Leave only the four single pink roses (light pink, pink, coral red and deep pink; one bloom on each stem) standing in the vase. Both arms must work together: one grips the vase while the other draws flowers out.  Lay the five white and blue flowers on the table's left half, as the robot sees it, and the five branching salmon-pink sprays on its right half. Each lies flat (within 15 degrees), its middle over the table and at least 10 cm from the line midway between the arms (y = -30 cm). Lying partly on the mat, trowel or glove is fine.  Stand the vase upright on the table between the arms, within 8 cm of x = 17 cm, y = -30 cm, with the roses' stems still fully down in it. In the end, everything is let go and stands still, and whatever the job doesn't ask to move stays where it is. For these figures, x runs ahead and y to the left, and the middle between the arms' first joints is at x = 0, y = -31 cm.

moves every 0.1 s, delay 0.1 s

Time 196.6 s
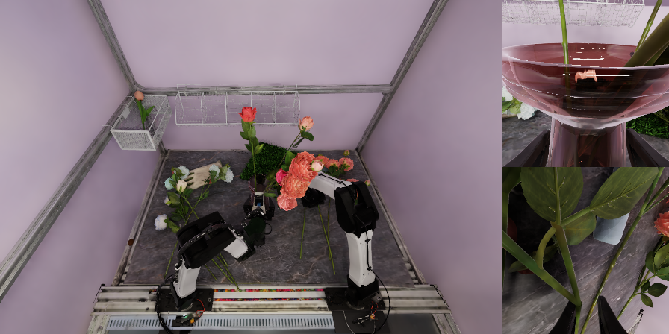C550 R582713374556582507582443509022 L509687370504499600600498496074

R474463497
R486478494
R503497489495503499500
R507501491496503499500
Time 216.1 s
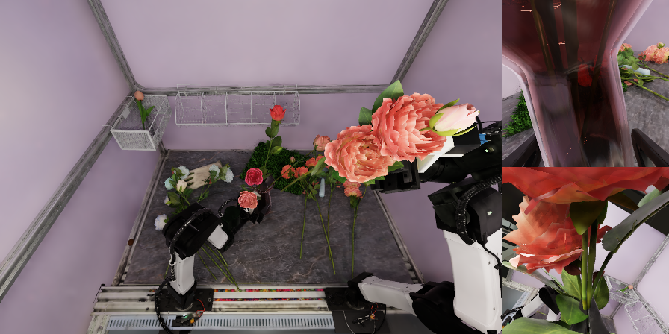C550 R540561308402480501509460591003 L510697372560509579578516439086

R518519528479517503499
R517525534478517503499
R517529534478517503499
R518528530480516503499
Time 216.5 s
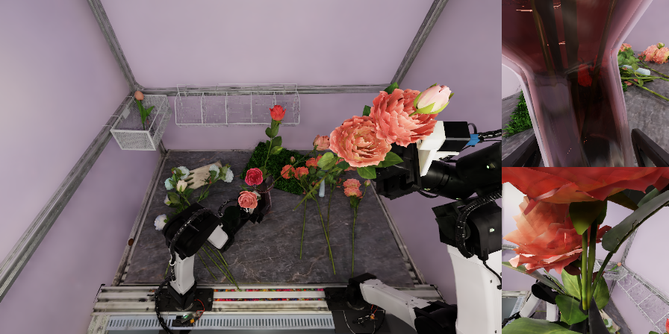C550 R546569318405482524528482594003 L510697372560509579578516439086

R514519519486512503499
R514520519487511502499
R515525521485511502499
R514525520486510502499
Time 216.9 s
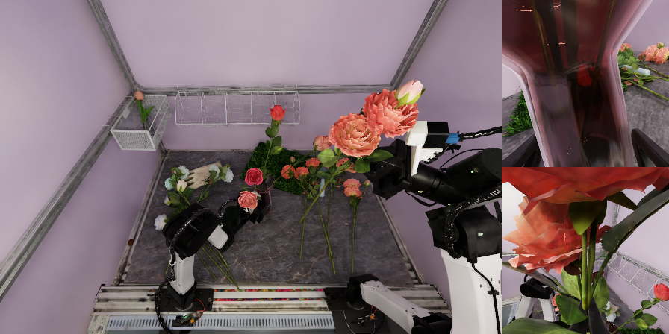C550 R551576325410484540541496591003 L510697372560509579578516439086

R514528520485510503499
R515529520485510503499
R515526519487510503499
R516527519486510503499
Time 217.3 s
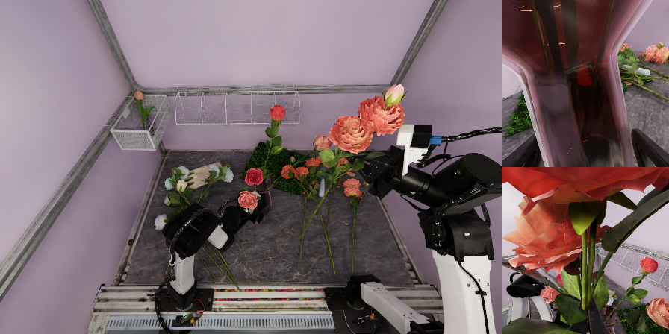C550 R556586333415489552551511585003 L510697372560509579578516439086

R516530520486510503499
R516529518486510503499
R517531518486510503499
R518531518486510503499
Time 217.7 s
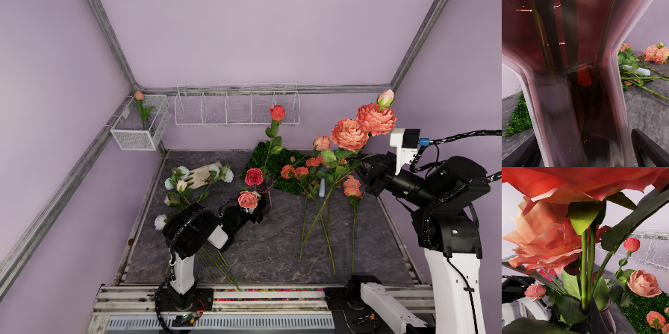C550 R560594339421494561558523578003 L510697372560509579578516439086

R517531517487509503499
R518532517486509504499
R518533517486509504499
R518532515487509504499
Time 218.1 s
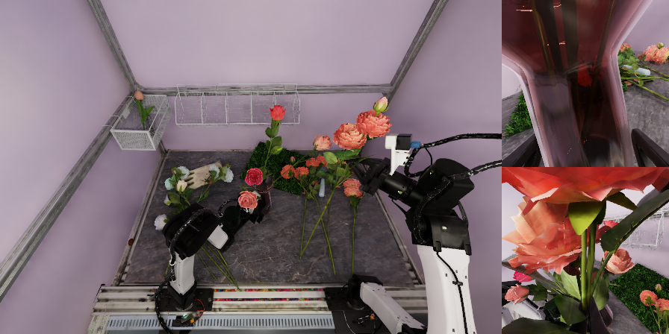C550 R567606347430502571566538564003 L510697372560509579578516439086

R518533515487509504499
R519534515486509504499
R518533514487509504499
R518534513487509504499
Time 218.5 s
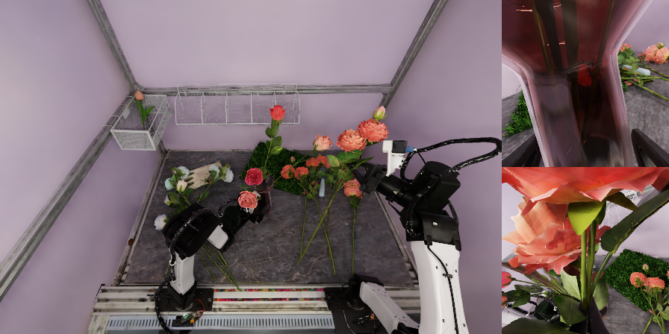C550 R574617353438510578571550550003 L510697372560509579578516439086

R519536514486509504499
R519535514486508504499
R520536513486508504499
R520539512486508505499
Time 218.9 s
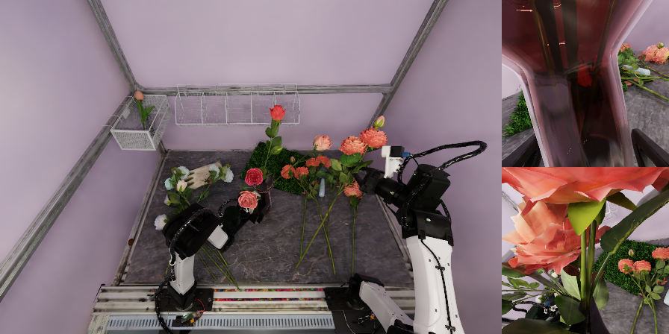C550 R581629358446520582573559534003 L510697372560509579578516439086

R519538511486508505499
R518538510486508505499
R518536509487508504499
R518536508487508504499
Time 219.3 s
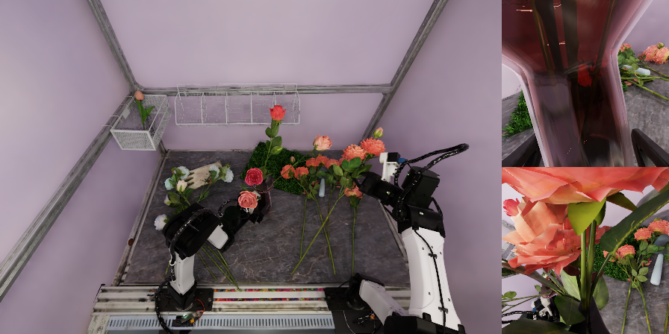C550 R587642362453531583572567516003 L510697372560509579578516439086

R519538507486509504499
R519539506486509504499
R518538505486508504499
R518539504486508504499
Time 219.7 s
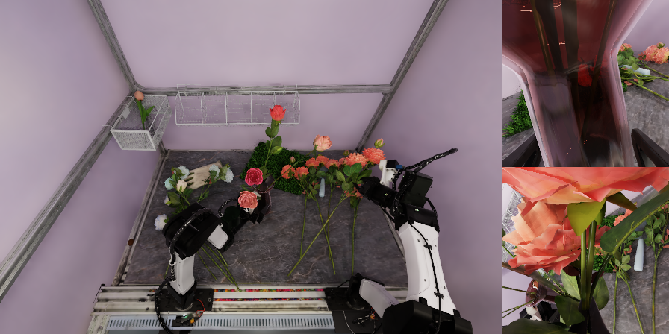C550 R593653364460540582570571500003 L510697372560509579578516439086

R518540504486508504499
R516539502486508504499
R516540501486508504499
R517541500486508503499
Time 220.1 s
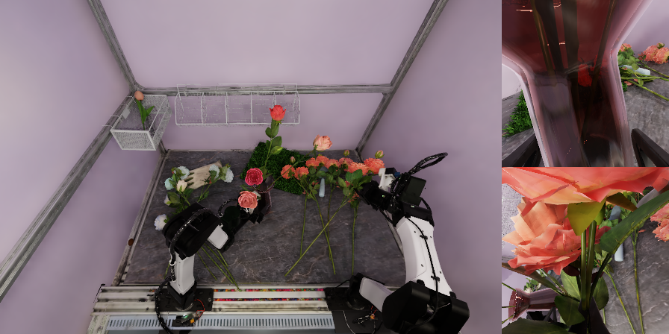C550 R600668366467553578566572479003 L510697372560509579578516439086

R517540500486507503499
R516541499486507503499
R515541498485507503499
R515541497486507503499
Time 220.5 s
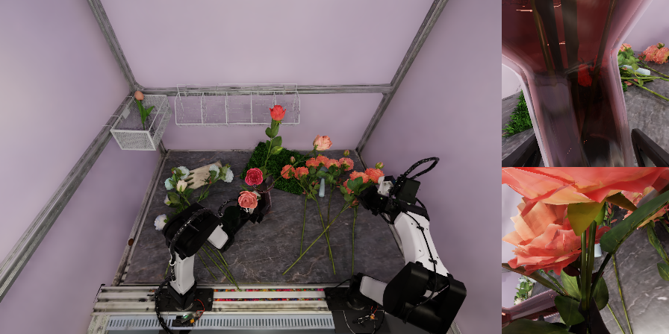C550 R606682365472564572561569462003 L510697372560509579578516439086

R515541496486507502499
R515543495486507502499
R513539496487506501499
R513538496488506501499
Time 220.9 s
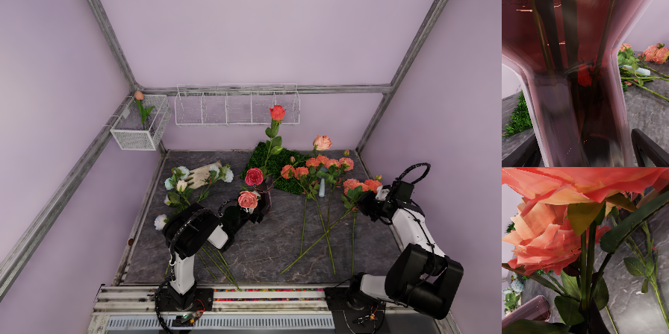C550 R610696363476575562555563445003 L510697372560509579578516439086

R513537497489505500499
R511534497492504500499
R508530498494503500499
R504518499
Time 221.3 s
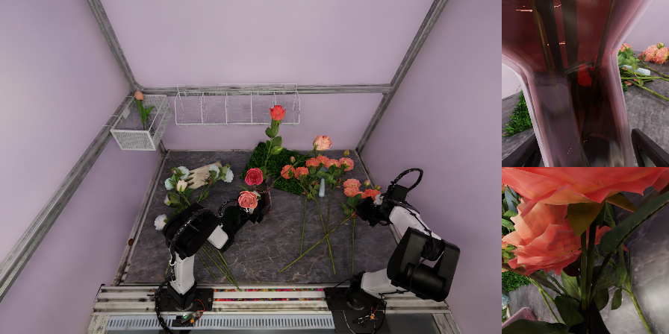C550 R614708361479582553551556435003 L510697372560509579578516439086

R503507502
R501501503501499500522
R500500502501499500522
R500500501501499500515
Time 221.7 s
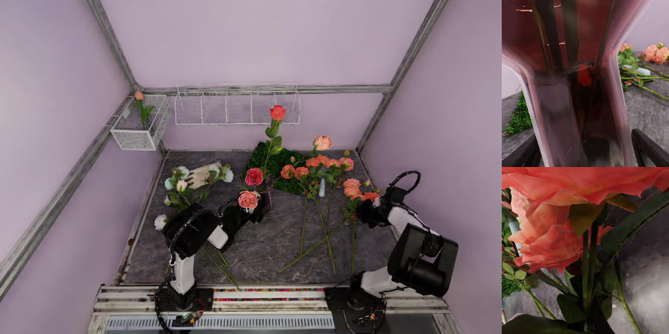C550 R614709362480582553551555434022 L510697372560509579578516439086

hold
hold
hold
R503481487
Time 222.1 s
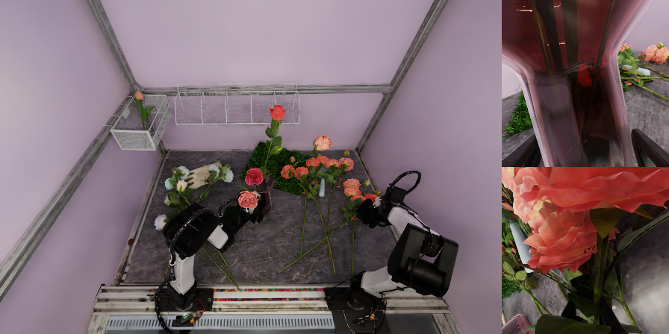C550 R615709362481582553551555434023 L510697372560509579578516439086

R509460474
R507461476
R500468487502497500500
R492487493499496502500
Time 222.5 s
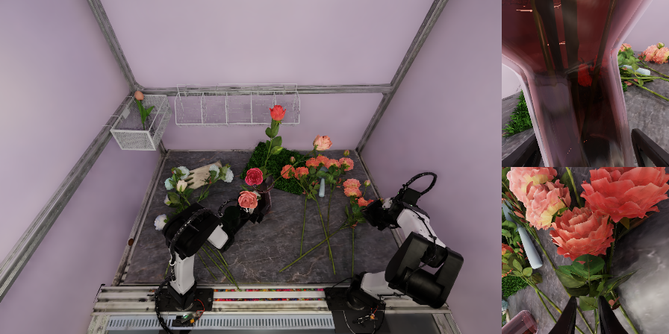C550 R620700357484581556550555434023 L510697372560509579578516439086

R490497494497496503500
R493495497499497502500
R494494499500497502500
R496494501
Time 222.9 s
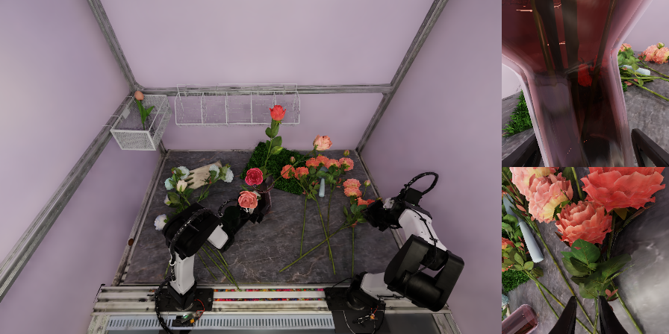C550 R618701355480582553551555433023 L510697372560509579578516439086

R498495501
R499497501
hold
hold
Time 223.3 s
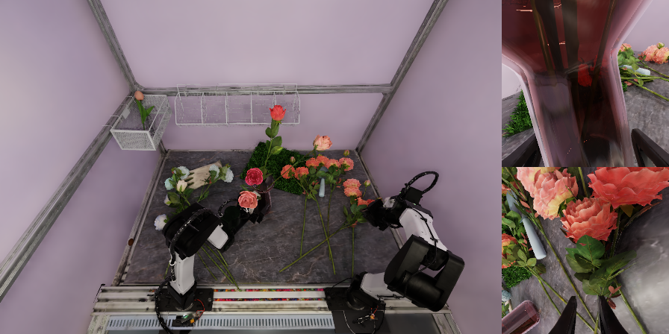C550 R617700355479582553551556434023 L510697372560509579578516439086

hold
hold
R502491497507501497500 L500486499
R504483494515501494500 L500473499
R504476492521501492500 L500465494500499500490
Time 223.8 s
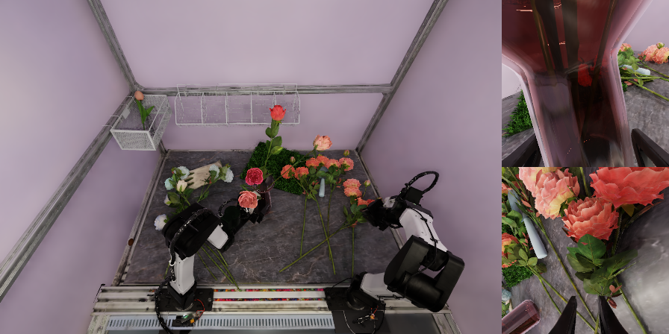C550 R617697355480580557552558437023 L510696372560512579578515439086

R505476493524500492500 L501458491502497499490
R504477500524499492500 L503461482505496497490
R503479504524499492500 L504466474507494496490
R502485506518499494500 L504474466506493496490
